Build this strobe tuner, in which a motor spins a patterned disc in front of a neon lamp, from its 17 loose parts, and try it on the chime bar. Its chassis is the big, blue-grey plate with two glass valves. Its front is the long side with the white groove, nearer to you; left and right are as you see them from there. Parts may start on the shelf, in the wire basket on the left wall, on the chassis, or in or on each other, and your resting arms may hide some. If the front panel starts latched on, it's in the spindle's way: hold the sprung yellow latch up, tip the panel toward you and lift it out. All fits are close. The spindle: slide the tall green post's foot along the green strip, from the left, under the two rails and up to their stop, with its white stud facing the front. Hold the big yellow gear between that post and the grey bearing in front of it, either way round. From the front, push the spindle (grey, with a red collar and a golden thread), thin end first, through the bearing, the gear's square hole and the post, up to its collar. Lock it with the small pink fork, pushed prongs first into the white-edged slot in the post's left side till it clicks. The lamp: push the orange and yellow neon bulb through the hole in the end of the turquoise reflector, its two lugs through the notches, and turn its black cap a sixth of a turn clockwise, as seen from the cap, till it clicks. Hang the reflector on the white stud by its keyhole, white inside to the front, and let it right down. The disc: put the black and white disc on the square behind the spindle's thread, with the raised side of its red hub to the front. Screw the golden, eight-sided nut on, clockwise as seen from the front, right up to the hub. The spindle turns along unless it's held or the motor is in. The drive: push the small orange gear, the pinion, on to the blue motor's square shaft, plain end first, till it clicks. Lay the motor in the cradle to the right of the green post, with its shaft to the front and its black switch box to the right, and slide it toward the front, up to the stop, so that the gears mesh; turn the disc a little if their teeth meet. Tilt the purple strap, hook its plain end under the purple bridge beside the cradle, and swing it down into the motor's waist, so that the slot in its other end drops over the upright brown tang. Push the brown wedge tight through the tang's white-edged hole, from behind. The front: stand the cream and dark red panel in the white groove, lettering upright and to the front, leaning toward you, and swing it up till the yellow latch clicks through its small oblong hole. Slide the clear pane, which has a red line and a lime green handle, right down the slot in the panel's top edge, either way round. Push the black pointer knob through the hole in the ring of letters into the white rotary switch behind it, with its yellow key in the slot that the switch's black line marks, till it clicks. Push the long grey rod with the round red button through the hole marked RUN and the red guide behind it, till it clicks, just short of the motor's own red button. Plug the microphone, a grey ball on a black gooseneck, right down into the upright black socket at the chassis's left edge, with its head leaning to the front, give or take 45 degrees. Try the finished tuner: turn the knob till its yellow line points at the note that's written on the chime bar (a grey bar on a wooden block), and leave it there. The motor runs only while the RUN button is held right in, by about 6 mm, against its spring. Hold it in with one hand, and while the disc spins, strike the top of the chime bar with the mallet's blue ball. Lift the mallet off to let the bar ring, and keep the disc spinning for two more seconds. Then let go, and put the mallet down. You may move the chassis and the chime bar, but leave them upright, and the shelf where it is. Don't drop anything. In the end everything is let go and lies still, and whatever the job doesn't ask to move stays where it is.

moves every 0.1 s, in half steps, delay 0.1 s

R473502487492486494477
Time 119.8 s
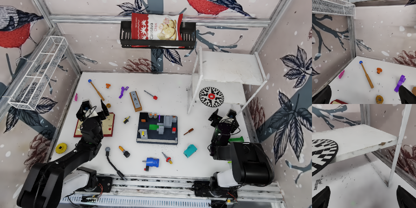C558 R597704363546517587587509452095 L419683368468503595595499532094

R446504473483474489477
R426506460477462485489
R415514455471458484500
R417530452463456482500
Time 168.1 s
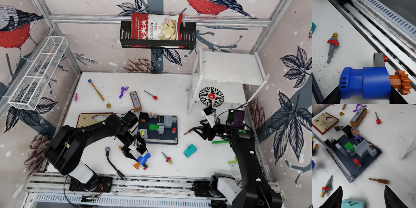C558 R552694340434558547569523568059 L484711311558569457437506423065

L539426556492466508490
L545456554489468513490
L547478551489470513490
L555490559489470511490
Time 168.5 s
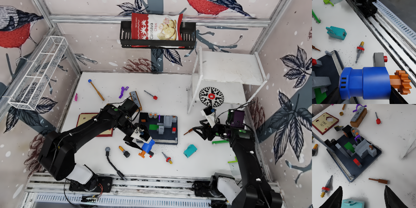C558 R552694340434558547569523568059 L491698320563569466449505414065

L562496565492472508490
L568496572496472506490
L553502557498478504490
L555506559500478504490
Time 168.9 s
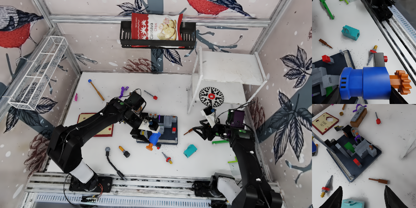C558 R552694340434558547569523568059 L499695329565570471459501409065

L558510565500478502490
L571510580502476502490
L556510565504480500490
L556512569504480500490
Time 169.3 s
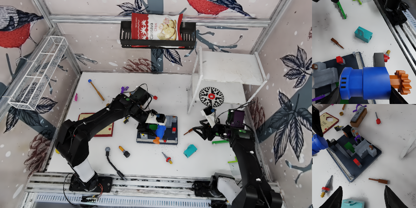C558 R552694340434558547569523568059 L506695337567570476467498406065

L558516573504478498490
L569520588504476498490
L554520569506482498490
L546524574506482498490
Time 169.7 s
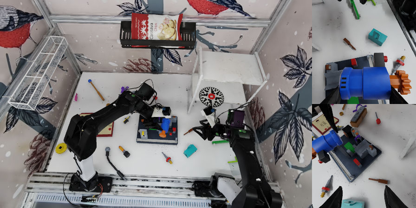C558 R552694340434558547569523568059 L511697345568570480475497403065

L543526582506480496490
L548532600508476494490
L539530582508480496490
L518536581508480496490
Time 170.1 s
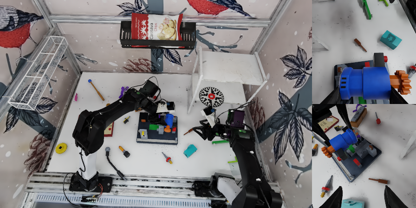C558 R552694340434558547569523568059 L516701354569570485483496402065

L508534576510482495490
L504536578510484493490
L506536572510486493490
L509530560510488495490
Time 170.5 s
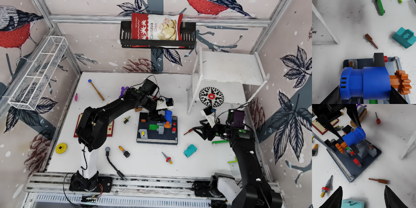C558 R552694340434558548569523568059 L515706362570570489489495401065

L515528545510492495490
L518526535510494495490
L516528529510496495490
L514532527508496496490
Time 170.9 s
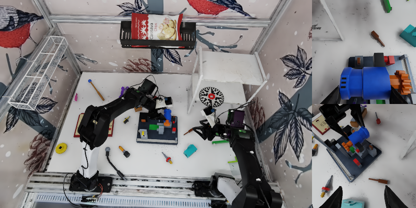C558 R552694340434558548569523568059 L515708364571570491491497400065

L511538523508496498490
L511544521506496498490
L509546520504496498490
L509538520504496498490
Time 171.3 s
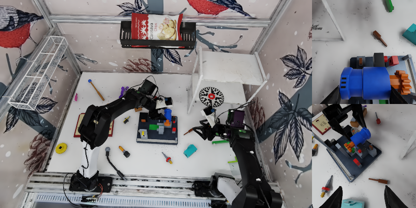C558 R552694340434558548569523568059 L515710365572569492491498400065

L509530520506496498490
L509524518506496498490
L509522518506496498490
L509522516504496498490
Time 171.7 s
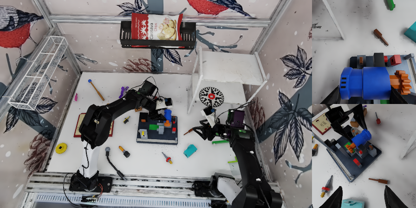C558 R552694340434558548569523568059 L515712365572569492491498400065

L509522518504496498490
L509520516
L507514512
L505504510
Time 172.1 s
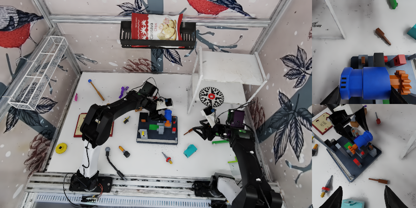C558 R552694340434558548569523568059 L516715366572569493492498400065

L502496506
L502496504
hold
hold
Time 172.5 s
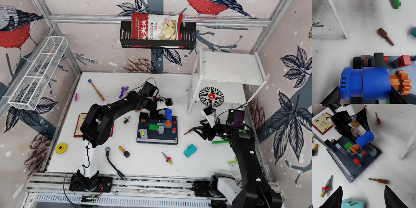C558 R552694340434558548569523568059 L516714367573568494493500400065

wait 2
L500506498
L498512498
L498518498
L498524498
L502520492
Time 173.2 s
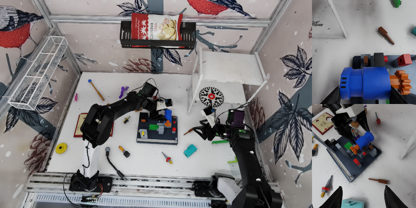C558 R552694340434558548569523568059 L516716367573569494493500400065

L501516488
L503510488
L503502486
L501500480
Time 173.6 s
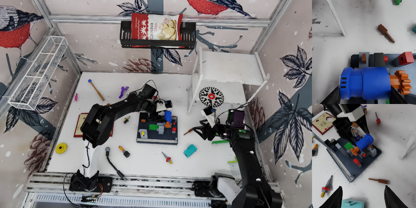C558 R552694340434558548569523568059 L516718366573568495493499400065

L499500482
L499500478
L499500474
L499502474
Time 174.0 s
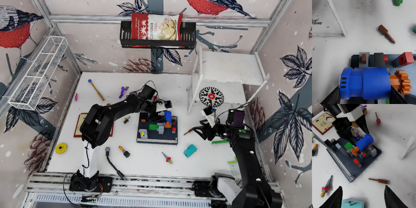C558 R552694340434558548569523568059 L516718366574567496494501400065

L499502474496504506490
L499502474496504506490
L499502474496504506490
L499502474496504506490
L499502476496504506490
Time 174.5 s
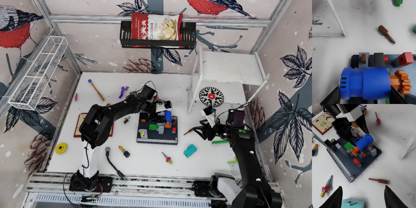C558 R552693340434558548569523568059 L516718366574567497494501400065

L499502476496504506490
L499502480
L499502488
L500500494
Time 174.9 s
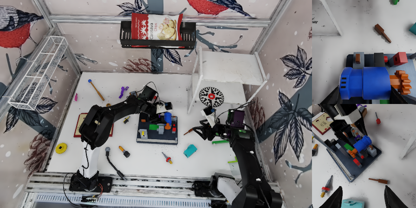C558 R552693340434558548569523568059 L516718364572569495493500400065

L500500494
L500500496
L500500496
L500500496
L500500496
L500500496
L500500496
L500500496
L500500496
L500500498
L500500500500500500490
L500500500500500500519
L500500500500500500519
